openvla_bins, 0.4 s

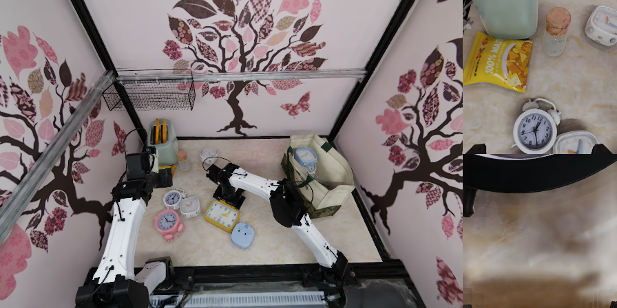R -10 233 930, 1 65 76, 89 35 -31, 90. L -278 84 767, -5 -6 100, 100 -7 5, 70. Camera 891, -1 -64 -77

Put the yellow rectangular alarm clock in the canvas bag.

128 128 128 128 128 128 255 128 128 128 128 128 128 198
